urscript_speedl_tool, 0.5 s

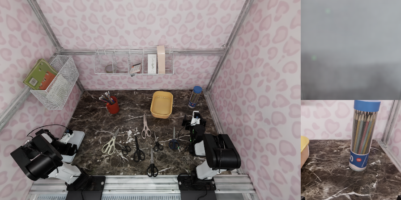R 277 756 479, 14 16 98, 99 -5 -14, 89. L -536 865 295, 3 99 16, 99 -1 -12, 89. Camera 885, -1 77 64, 100 1 0

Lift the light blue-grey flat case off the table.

speedl(in_tool([0.000, 0.000, 0.000, 0.00, 0.00, 0.00]), a=5) # right
rq_move(0) # right
speedl(in_tool([0.000, 0.000, 0.003, 0.00, 0.00, 0.00]), a=5) # left
rq_move(10) # left
